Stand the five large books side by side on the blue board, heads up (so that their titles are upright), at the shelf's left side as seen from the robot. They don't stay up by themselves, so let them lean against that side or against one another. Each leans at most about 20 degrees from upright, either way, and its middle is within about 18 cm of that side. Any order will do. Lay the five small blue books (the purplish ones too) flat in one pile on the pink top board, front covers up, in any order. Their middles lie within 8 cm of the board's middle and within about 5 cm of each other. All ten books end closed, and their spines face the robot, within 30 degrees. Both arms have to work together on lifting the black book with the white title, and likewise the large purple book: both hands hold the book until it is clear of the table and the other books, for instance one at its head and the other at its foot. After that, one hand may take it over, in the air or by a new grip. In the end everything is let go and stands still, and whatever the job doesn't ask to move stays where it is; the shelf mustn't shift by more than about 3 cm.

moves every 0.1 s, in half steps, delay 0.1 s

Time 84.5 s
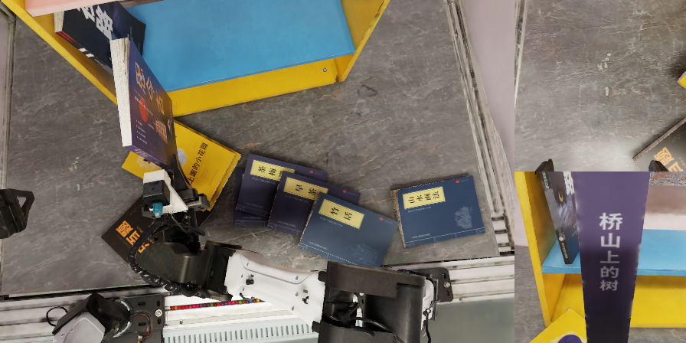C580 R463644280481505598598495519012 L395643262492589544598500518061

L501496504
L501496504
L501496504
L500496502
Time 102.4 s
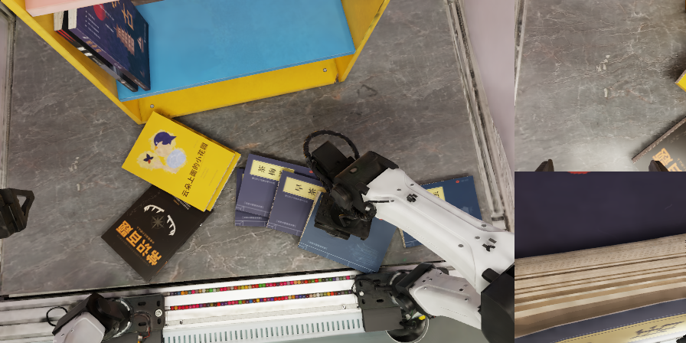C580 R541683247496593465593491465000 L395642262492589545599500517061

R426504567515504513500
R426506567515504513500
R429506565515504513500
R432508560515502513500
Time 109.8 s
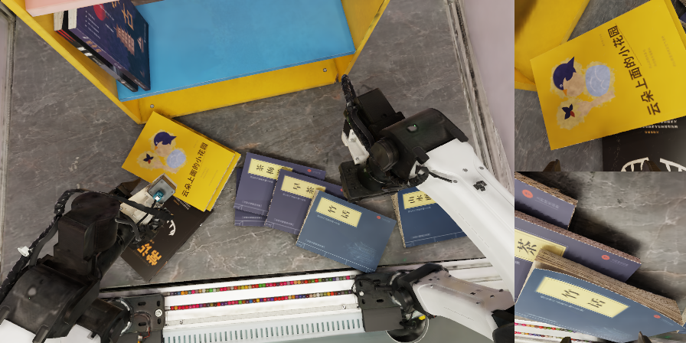C580 R551665268495599486598507521042 L452658267518575563563541433052

R529504511511468506508 L560518507519526515500
R526506509509472504500 L558518505519524513500
R525504513511470506508 L560518503519524513494
R523504516513468506508 L564516502521526512494
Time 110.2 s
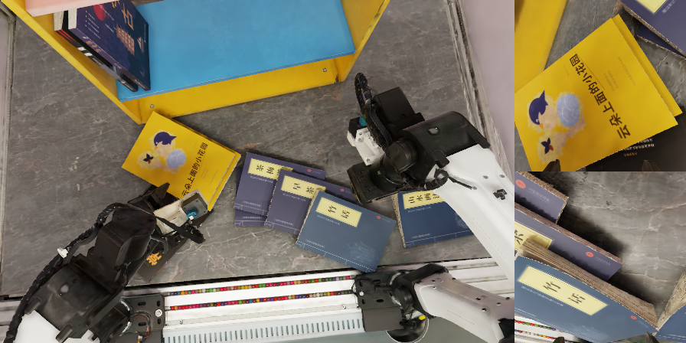C580 R555663269495599490594508533051 L462661265524573564548548426051

R521506514511472506505 L561514500519524513500
R521506514513470506509 L564516494521526512500
R521506516514468508508 L566514493523524512500
R519508515511470506505 L562512492520524510500
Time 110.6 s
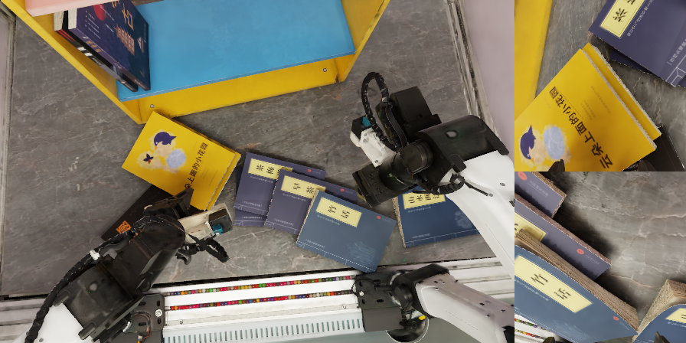C580 R559662270493600495588508546065 L474665262531570564530556423047

R520506517513470506500 L563514490520524510500
R517506515514468508500 L567512487522524510500
R517506515514470508500 L566514485522524510500
R515504515514470508500 L566514481522524510500
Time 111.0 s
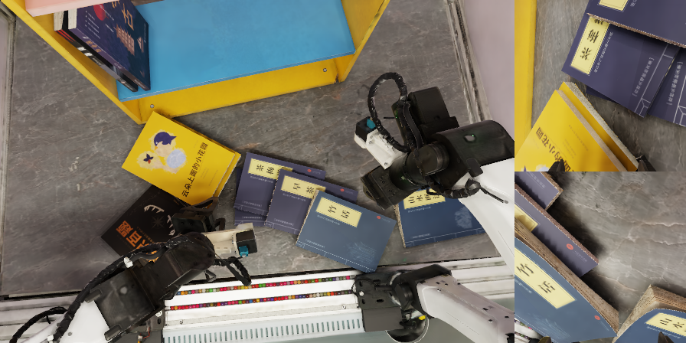C580 R563661271492600499582507557066 L485668258538568562512563423047

R513504516514468508500 L568512481524524510500
R511506514512470510500 L565512479522522508500
R509506513512470510500 L569512476522524508500
R507506513512470510500 L571508478524524506500
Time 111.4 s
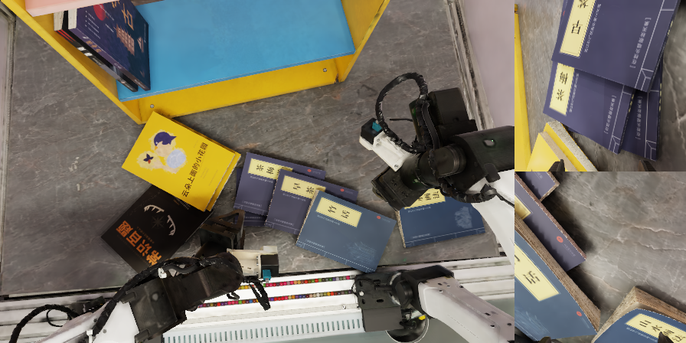C580 R565660272491600503575505565066 L494671253543567561498568427047

R507506513512470510500 L573504478523522504500
R507506515512470512500 L577500477523522504500
R507506515512470512500 L583498474525524501500
R502506512512474510500 L568494481522518498500
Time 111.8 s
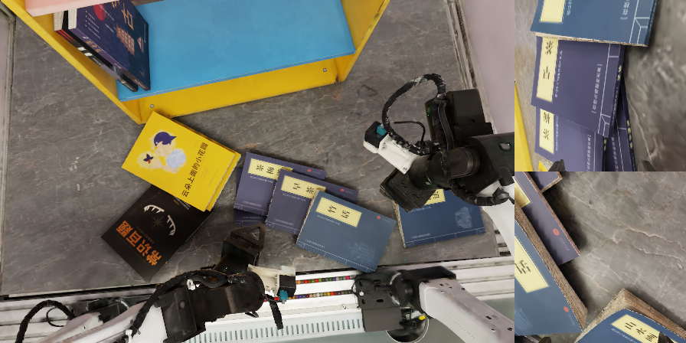C580 R568660272488599505567504574066 L504675247547566558482572433047

R500506512512474510500 L565500479520518500500
R500506512512476510500 L561500480520516500500
R500508512510480510500 L556500483518514499500
R498508511510482510500 L548500483516512497500
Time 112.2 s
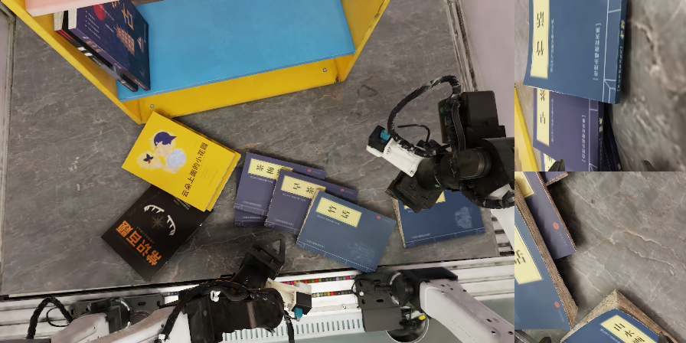C580 R569659273485599508559502581066 L514678241553563557472576441047

R496508511510484508500 L539500488514510497500
R496506513510486508500 L540500488514508497500
R496506513508488509500 L535500491512508498500
R498508511506490509500 L529498492510504498500
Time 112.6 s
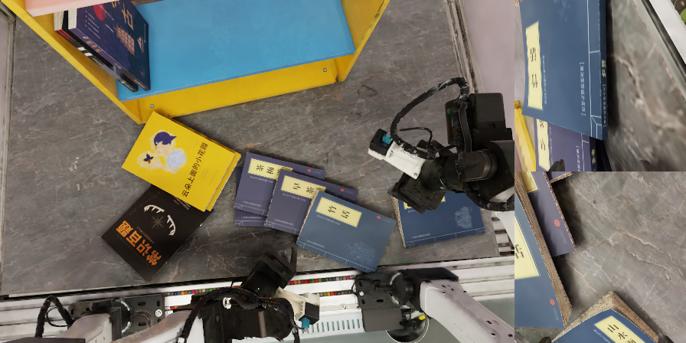C580 R570659273483598509553501585066 L520680237556562555465578448047

R496508511505492507500 L522500500507502497500
R494508511505494507500 L520504506507500495500
R494508509505496507500 L514510509505498495500
R494510509503496507500 L512512512505498495500
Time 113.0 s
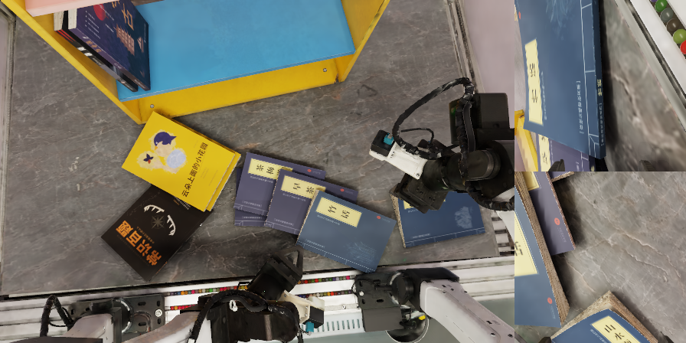C580 R570659273482598510551501586066 L522681237557561555464579450047

R496508509503498506500 L510508510505496495500
R495504507 L510504508503496495500
R497504505 L506500509503496495500
L506496509503496495500
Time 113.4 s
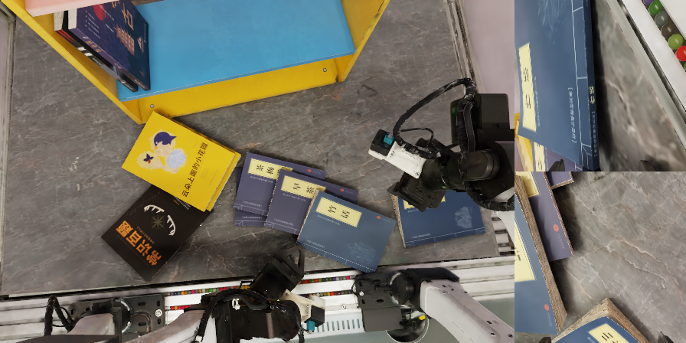C580 R569659274480597512550500586066 L522683237557561555464579450047

L506496509503496495500
L505498507
L503498507
L502498508
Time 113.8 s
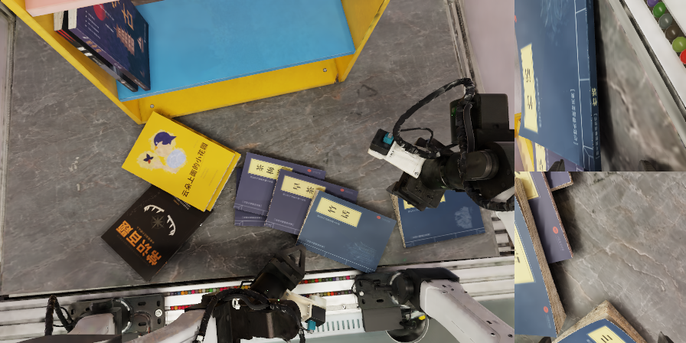C580 R569660274479597512550500586066 L523683237558560556465580451047

L501496506
L501498504
hold
hold
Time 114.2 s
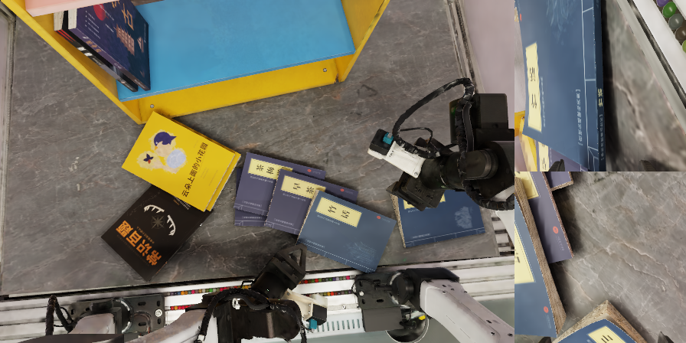C580 R569660274479597511550501586066 L523682238558558557467581451047

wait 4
L500502512502502498494
L503504526501502496494
L509506527505502495500
L515508515507506495500
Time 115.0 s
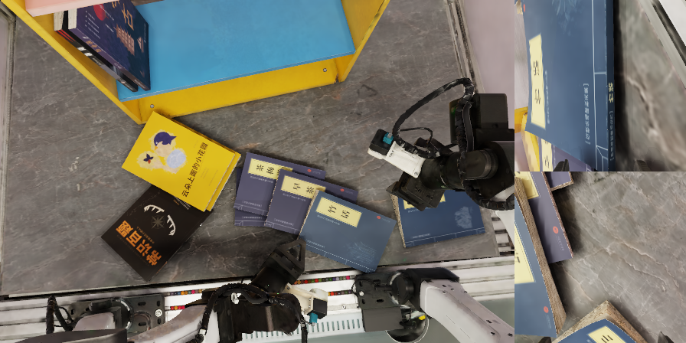C580 R569660274479597511550501586066 L523683243557557559469582452041

L519506504511508494500
L522500506515508491500
L522496510515508491500
L519492513515506491500
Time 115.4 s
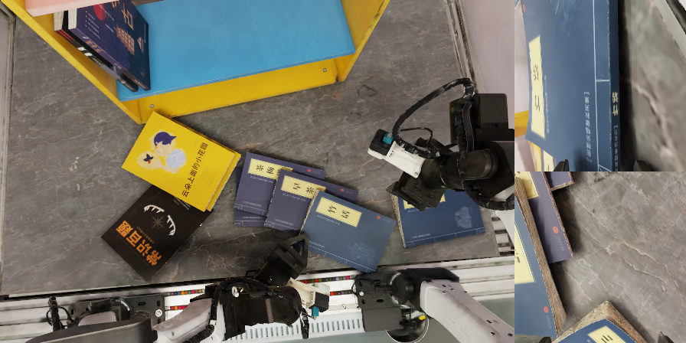C580 R569660274479597511550501586066 L526685244560552561469585457041

L517490515511504494500
L519490515507502495500
L516490509505502495500
L513492504
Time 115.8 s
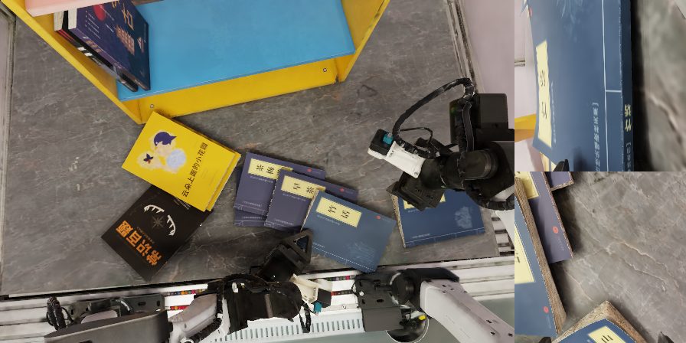C580 R569660274479597511550501586066 L529684246561548562471587461041

L504494497504504497488
L501496494504502497488
L498494492503502495480
L496492491505502495486
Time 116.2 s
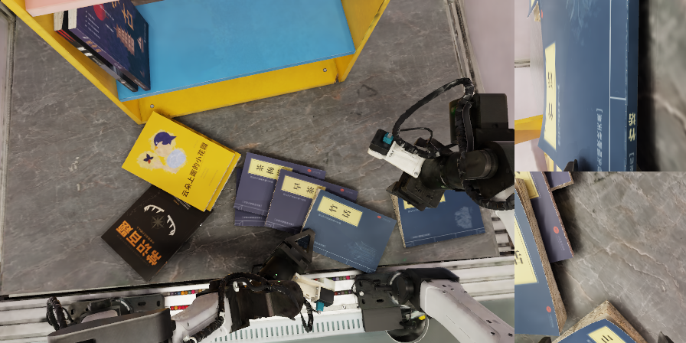C580 R569660274479597511550501586066 L529684246562547563471588462024

L495482493507502493484
L493476493509502492488
L493460495508502488482
L493444497508500486483
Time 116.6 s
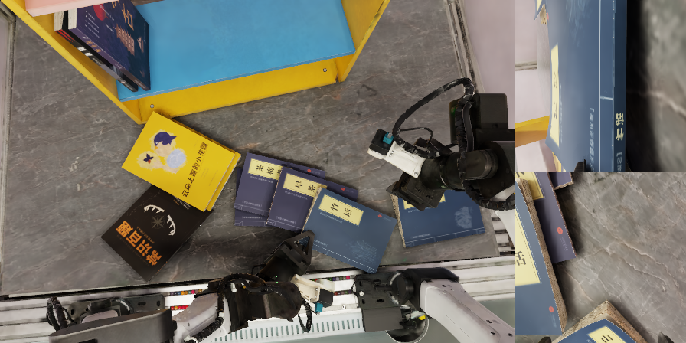C580 R569660274479597511550501586066 L529682247563544564470590468018

L494436499507500482483
L495430497504498481490
L497438496500498480490
L503448495500498482486
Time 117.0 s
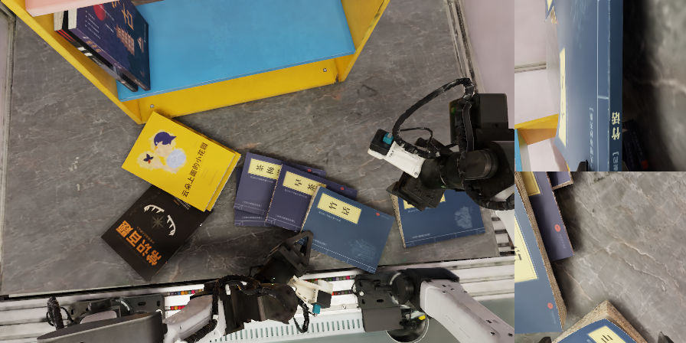C580 R569660274479597511550500586066 L528678247564542565470591471016

L506456497500498482486
L506458497501498484486
L504458499501498484490
L504458499501498484490
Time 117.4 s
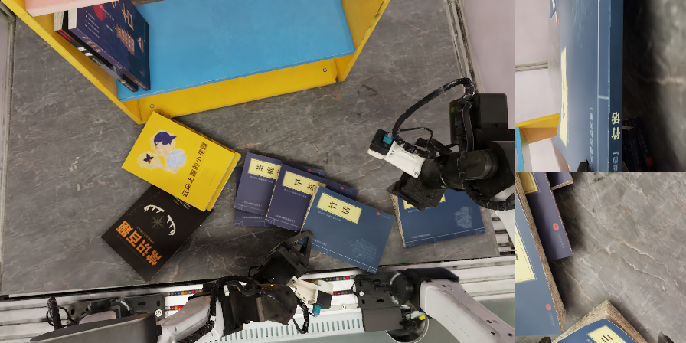C580 R569660274479597511550500586066 L528678247564541565471591471015

L506460497501500484490
L506470497502500487490
L506482497500500492490
L506490497
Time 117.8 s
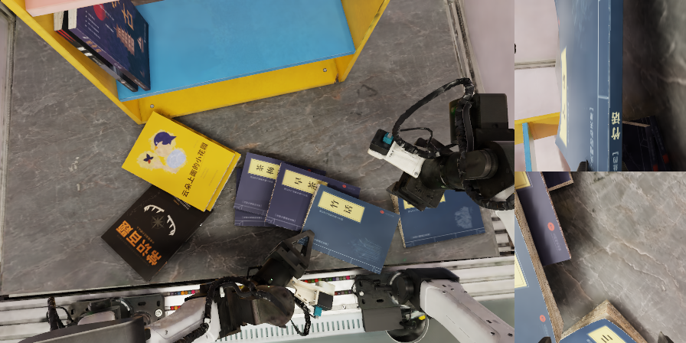C580 R569660274479597511550500586066 L528674247565538565475592471015

L504494499
L502496500
L502496500
hold
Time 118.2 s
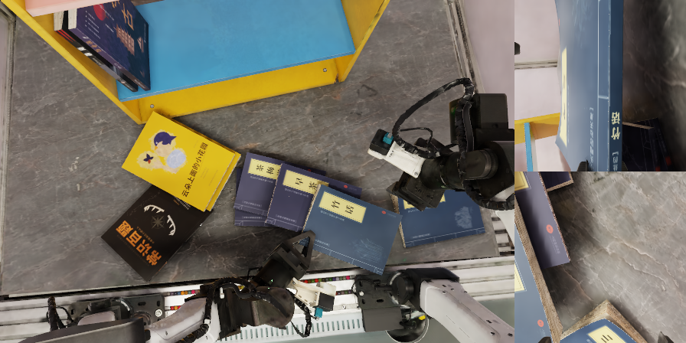C580 R569660274479597511550500586066 L529673247566537565477593471015

hold
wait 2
L494492503
L491486508
L474486515500496500490
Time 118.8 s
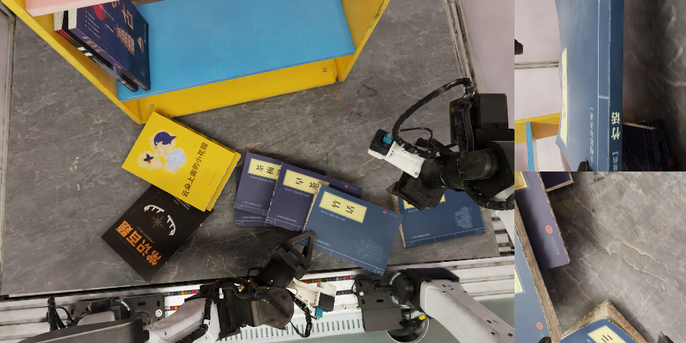C580 R569660274479597511550500586066 L529671247567535566479593471015

L461496520500494502490
L444510527499492506490
L437514535500488508490
L440510536499488504490
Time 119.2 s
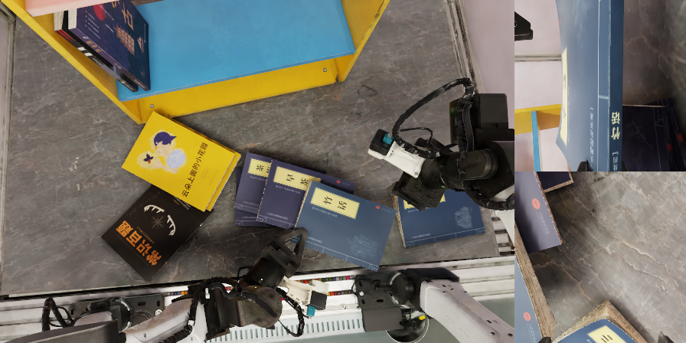C580 R569660274479597511550500586066 L521670249564535568480593470015

L441508534498490502490
L449514530498492502490
L458516524498494502490
L480522512498498502514
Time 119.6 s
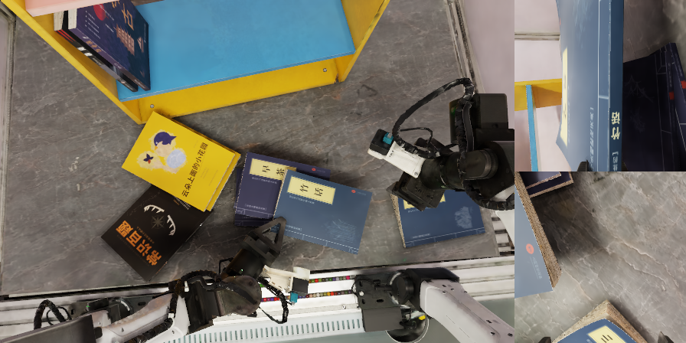C580 R569660274479597511550500586066 L512671254559536573481593469015

L494526503
L502532500497504505508
L498554498494504511500
L493576497492504520505
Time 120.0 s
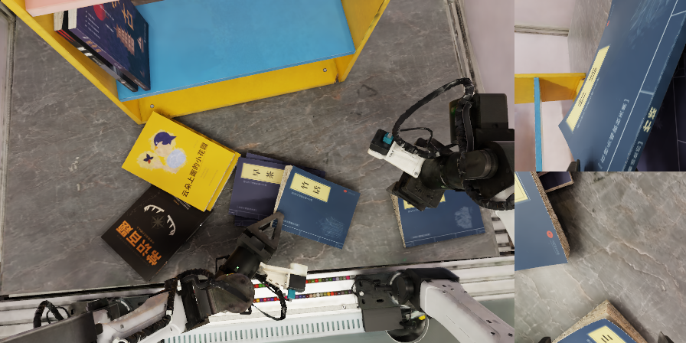C580 R569660274479597511550500586066 L513669255560531574488595470025

L493582495490504522507
L491580496488504523510
L491576496490504520506
L493570495489504518505
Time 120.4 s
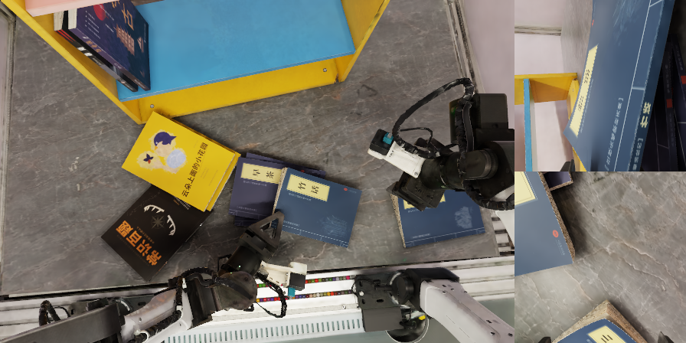C580 R569660274479597511550500586066 L513674255559534573485594469037

L493568495489504518500
L488558490489504516500
L482554483491504516500
L474554472491504518500
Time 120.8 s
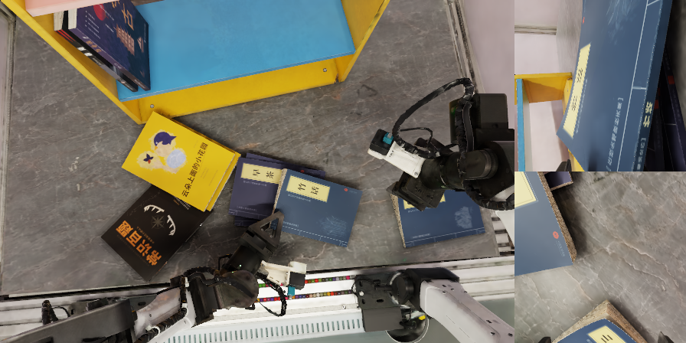C580 R569660274479597511550500586066 L512676255559535573484594468038

L465556466491504518500
L467554466491502518500
L468542474493500518500
L472532481495500515500
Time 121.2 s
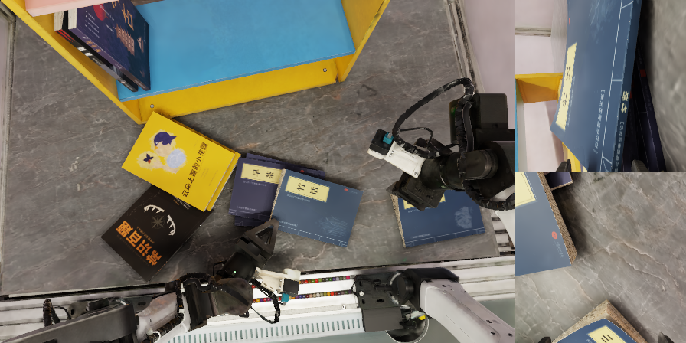C580 R569660274479597511550500586066 L510678251559536572483593467038

L470528483495500515500
L468536482494500520500
L470538479494500522500
L470544479494502524500
